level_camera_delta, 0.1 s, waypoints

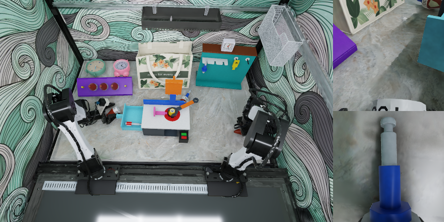R 435 905 415, 25 97 5, 15 1 -99, 44. L -286 906 545, 83 26 49, 51 2 -86, 74. Camera 931, 1 86 51, 100 -1 0

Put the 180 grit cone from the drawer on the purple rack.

R501500500499500500456 L503498497500502498501
